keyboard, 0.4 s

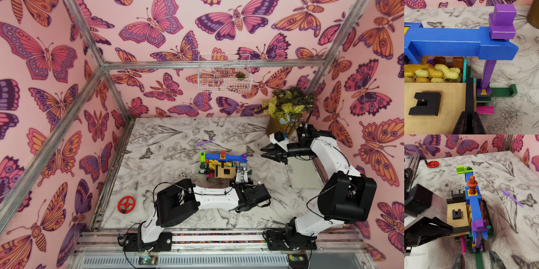R 261 651 423, -90 41 16, 17 0 99, 23. L 158 776 374, 4 49 87, 100 2 -6, 9. Camera 885, -1 78 63, 100 2 0

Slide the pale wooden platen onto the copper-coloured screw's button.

L> w11 x9
